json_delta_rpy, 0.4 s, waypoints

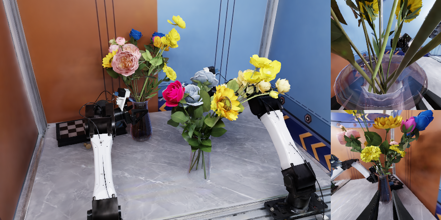R 537 -101 235, 19 96 22, 98 -17 -8, 27. L 543 121 162, 22 -97 12, -98 -22 -1, 95. Camera -512 271 721, 85 -21 -48, -24 -97 0

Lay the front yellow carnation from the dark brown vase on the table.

{"right": {"position": {"x": -0.1, "y": 0.0, "z": 0.2}, "grip": 0.28}, "left": {"position": {"x": 2.6, "y": -0.8, "z": -2.4}, "rotation": {"roll": -0.7, "pitch": 1.4, "yaw": 0.4}}}
